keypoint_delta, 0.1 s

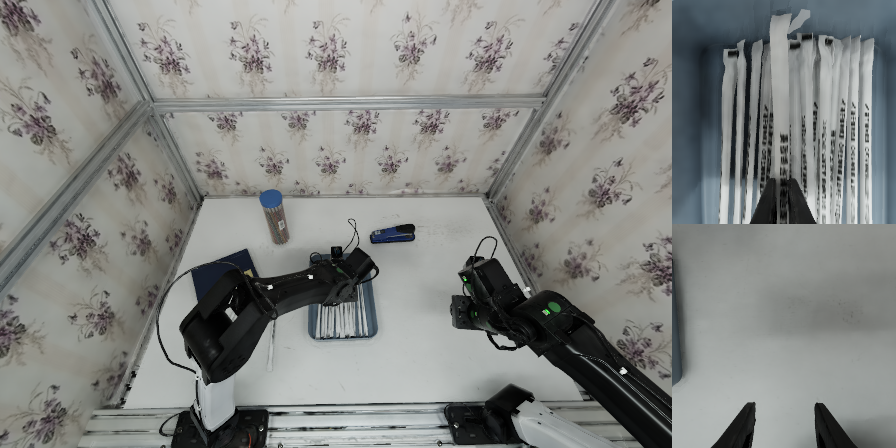R 292 623 268, 3 89 46, 100 0 -7, 40. L 2 747 379, -1 91 42, 100 -1 4, 7. Camera 789, 0 76 65, 100 0 0

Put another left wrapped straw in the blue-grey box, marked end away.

R500500500495500501504500500 L496508496491503497500502497
